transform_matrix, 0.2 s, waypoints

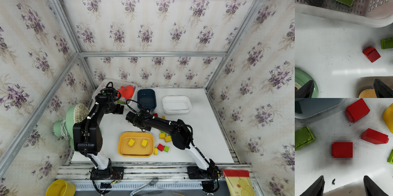R 311 61 54, 41 -20 -89, -38 -93 4, 59. L 369 287 141, 26 -1 -97, -5 -100 0, 89. Camera -123 64 889, 64 -1 -77, -1 -100 1
right matrix: 0.832 -0.378 0.405 0.311 -0.320 -0.925 -0.205 0.061 0.452 0.041 -0.891 0.054; gripper: 0.059
left matrix: 0.965 -0.049 0.257 0.369 -0.047 -0.999 -0.011 0.287 0.257 -0.002 -0.966 0.141; gripper: 0.089

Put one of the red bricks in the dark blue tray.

right matrix: 0.806 -0.372 0.460 0.323 -0.321 -0.928 -0.187 0.057 0.497 0.003 -0.868 0.072; gripper: 0.060
left matrix: 0.966 -0.049 0.255 0.369 -0.048 -0.999 -0.010 0.287 0.256 -0.003 -0.967 0.141
